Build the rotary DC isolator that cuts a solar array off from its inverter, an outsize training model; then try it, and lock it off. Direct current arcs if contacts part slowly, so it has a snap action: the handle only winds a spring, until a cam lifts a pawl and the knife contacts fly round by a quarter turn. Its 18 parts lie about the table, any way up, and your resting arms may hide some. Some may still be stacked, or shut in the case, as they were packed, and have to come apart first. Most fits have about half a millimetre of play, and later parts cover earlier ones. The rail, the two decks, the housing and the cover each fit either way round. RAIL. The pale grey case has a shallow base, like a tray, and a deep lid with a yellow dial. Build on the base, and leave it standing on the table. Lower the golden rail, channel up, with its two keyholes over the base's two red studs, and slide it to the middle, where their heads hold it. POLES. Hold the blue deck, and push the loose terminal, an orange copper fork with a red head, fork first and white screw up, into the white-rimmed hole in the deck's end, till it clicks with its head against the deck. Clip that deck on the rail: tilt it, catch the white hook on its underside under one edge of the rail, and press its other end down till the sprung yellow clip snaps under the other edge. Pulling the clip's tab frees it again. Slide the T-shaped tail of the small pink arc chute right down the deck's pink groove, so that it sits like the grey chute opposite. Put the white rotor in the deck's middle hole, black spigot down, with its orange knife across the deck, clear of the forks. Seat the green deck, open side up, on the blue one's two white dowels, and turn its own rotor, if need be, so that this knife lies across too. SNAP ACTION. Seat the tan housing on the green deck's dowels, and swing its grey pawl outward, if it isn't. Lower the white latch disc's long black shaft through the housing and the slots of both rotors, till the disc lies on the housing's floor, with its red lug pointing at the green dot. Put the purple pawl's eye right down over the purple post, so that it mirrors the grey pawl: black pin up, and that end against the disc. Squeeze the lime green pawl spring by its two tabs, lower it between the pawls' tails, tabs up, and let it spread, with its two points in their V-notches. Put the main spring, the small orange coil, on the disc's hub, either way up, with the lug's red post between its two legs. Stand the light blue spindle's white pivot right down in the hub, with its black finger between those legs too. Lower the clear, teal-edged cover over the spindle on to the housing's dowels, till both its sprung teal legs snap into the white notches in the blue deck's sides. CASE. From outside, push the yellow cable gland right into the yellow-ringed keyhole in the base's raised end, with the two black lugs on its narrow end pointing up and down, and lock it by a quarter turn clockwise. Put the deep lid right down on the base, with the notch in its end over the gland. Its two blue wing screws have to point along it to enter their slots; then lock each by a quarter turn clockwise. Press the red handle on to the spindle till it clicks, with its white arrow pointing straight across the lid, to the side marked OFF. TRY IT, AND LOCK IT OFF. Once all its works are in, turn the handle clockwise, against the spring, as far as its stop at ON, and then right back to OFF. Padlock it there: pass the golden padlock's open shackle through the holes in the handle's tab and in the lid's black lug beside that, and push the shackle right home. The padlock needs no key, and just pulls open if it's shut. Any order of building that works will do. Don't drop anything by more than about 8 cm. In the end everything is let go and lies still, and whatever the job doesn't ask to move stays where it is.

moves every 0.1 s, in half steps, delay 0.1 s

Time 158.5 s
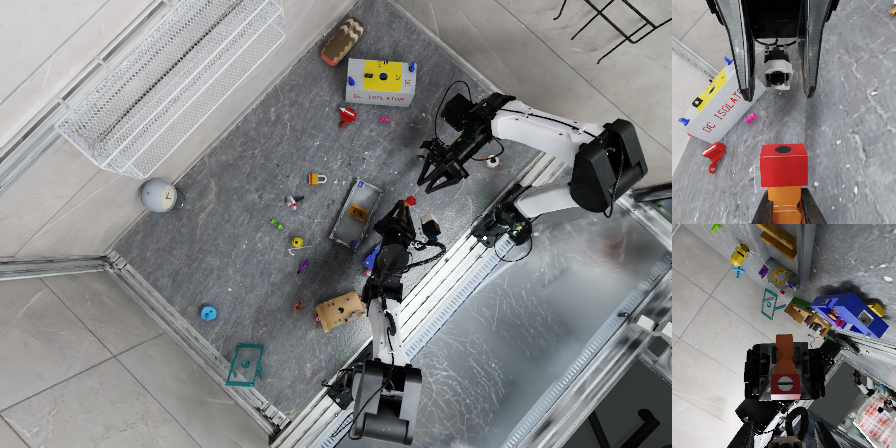C585 R555696289433530432568561459035 L544703281530531590567561457015

hold
L499504499
L499506499
L499506499
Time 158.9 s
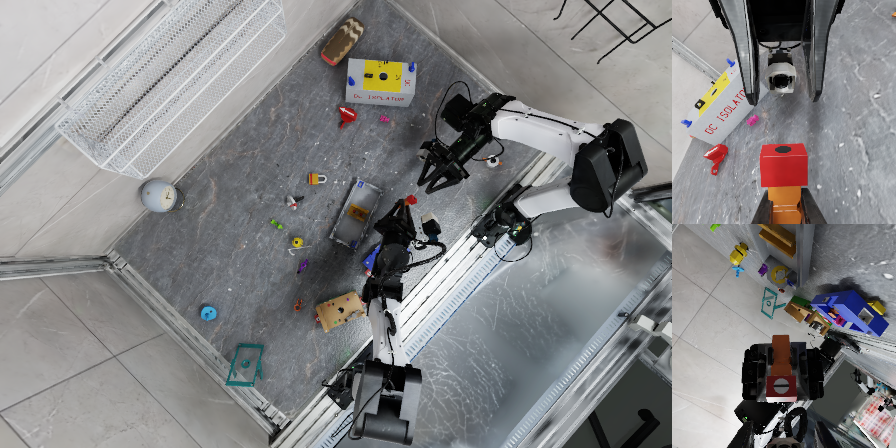C585 R555696289433530432568561459035 L544703282530530591567561458015

L499506499
L499506499
L499506499
L499506499
L499504499
L499504499
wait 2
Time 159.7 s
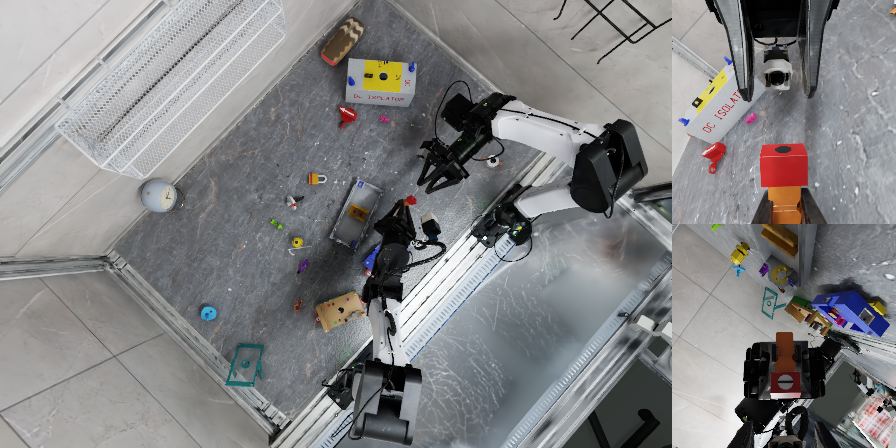C585 R555696289433530432568561459035 L544703281530531590567561457015

hold
R486506491503504500500
R474510484507506502500
R476512484504506502500
R473516487499506499500
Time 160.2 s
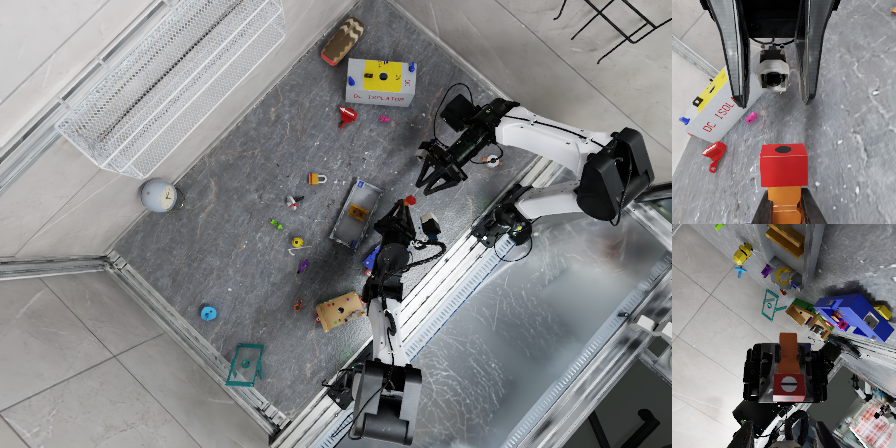C585 R554695287432531434567564462035 L544703282529531590567561457015

R473520495497506497500
R476520489496506496500
R482516487
R486514488
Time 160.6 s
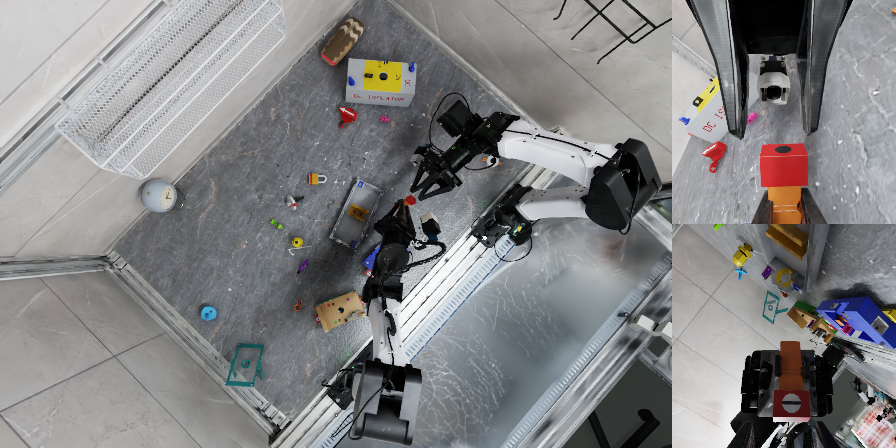C585 R551696285431531434566563460035 L544703282529531590567561457015

R488516490497502497500
R488518487
R489520488497502494500
R493518493
